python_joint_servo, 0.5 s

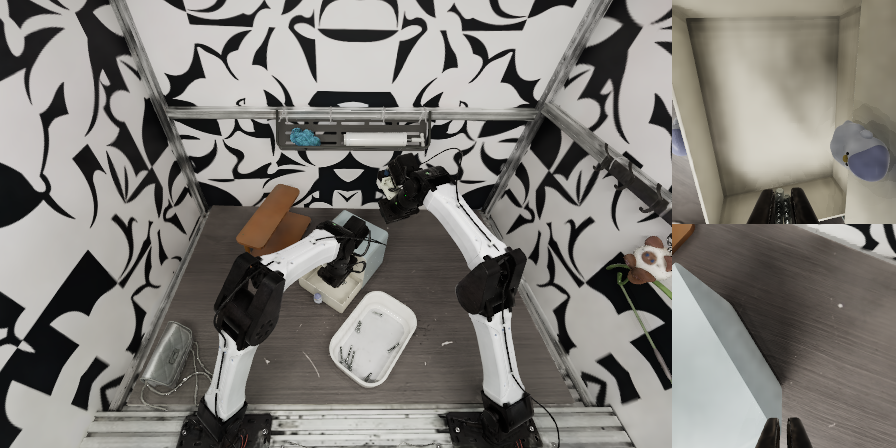R joints 23 130 141 -71 0 0, 500 -101 212, 44 17 -88, 37 -93 1, 3. L joints -38 118 99 -58 -8 -88, 365 51 90, 24 0 -97, 76 -63 19, 8. Camera -120 75 820, 69 -2 -72, -1 -100 2
right.servo_j([0.404, 2.273, 2.454, -1.246, 0.003, 0.004])
right.gripper.move(0.003)
left.servo_j([-0.670, 2.067, 1.725, -1.013, -0.143, -1.533])
left.gripper.move(0.008)

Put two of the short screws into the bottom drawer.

left.servo_j([-0.667, 2.135, 1.615, -0.837, -0.172, -1.575])
left.gripper.move(0.020)
